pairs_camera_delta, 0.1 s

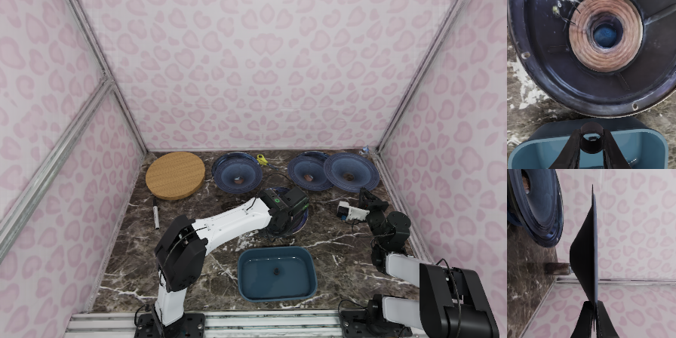R 378 79 862, -9 -73 68, 0 -68 -73, 2. L 72 208 841, 7 43 90, 100 -5 -5, 22. Camera 906, 0 -64 -77

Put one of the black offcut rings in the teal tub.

R: position x=+0 y=+0 z=+0 rotation rx=+0.1 ry=+0.0 rz=+0.0 | L: position x=+7 y=+25 z=-33 rotation rx=+0.6 ry=+4.4 rz=-1.5 grip=-4
